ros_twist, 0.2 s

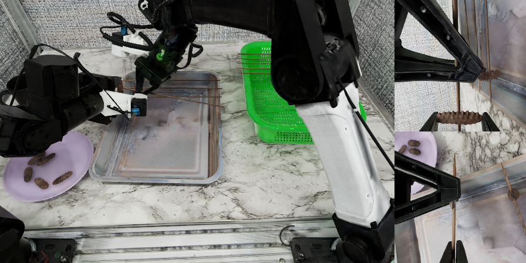R 330 104 129, -13 59 -80, 89 -28 -35, 2. L 340 163 135, 89 -26 -36, -34 12 -93, 43. Camera -124 -39 500, 66 2 -75, 0 -100 -2

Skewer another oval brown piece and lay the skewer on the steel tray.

right_twist: {linear: {x: 0.000, y: 0.000, z: 0.000}, angular: {x: 0.00, y: 0.00, z: 0.00}}
right_gripper: {position: 0.000}
left_twist: {linear: {x: -0.003, y: -0.004, z: -0.001}, angular: {x: 0.00, y: 0.00, z: 0.00}}
left_gripper: {position: 0.042}
